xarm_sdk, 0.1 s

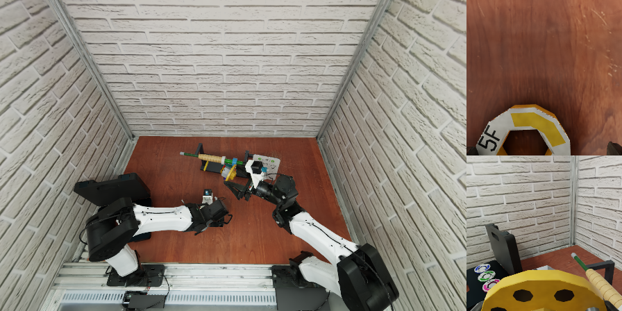R 267 -54 302, 44 90 9, 90 -43 -5, 76. L 228 48 35, 49 -4 -87, -3 -100 2, 89. Camera -112 -58 881, 63 0 -78, 1 -100 0
right.set_servo_cartesian([266.9, -53.6, 302.1, -29.9, -83.8, -85.9])
right.set_gripper_position(691)
left.set_servo_cartesian([228.1, 47.7, 35.3, 178.4, -29.4, -1.1])
left.set_gripper_position(817)

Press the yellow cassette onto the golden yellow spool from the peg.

right.set_servo_cartesian([266.9, -53.6, 302.4, -29.1, -83.8, -86.6])
right.set_gripper_position(627)
left.set_servo_cartesian([228.3, 58.4, 20.9, 179.8, -28.6, -0.4])
left.set_gripper_position(819)
